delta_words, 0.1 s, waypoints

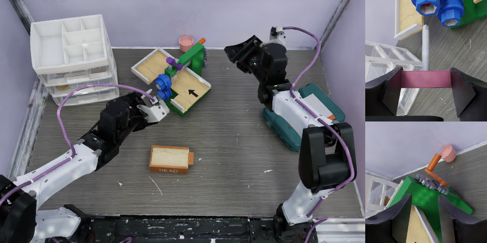R 164 735 671, -33 18 93, 68 72 10, 36. L -138 792 511, 36 36 86, 49 71 -51, 64. Camera 980, 0 87 49, 100 0 0

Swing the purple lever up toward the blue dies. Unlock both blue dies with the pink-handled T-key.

R left 10 down 10 away 22 tipnear 8 ccw 2 tipleft 7 open 1 L left 1 down 1 tipright 1 close 13
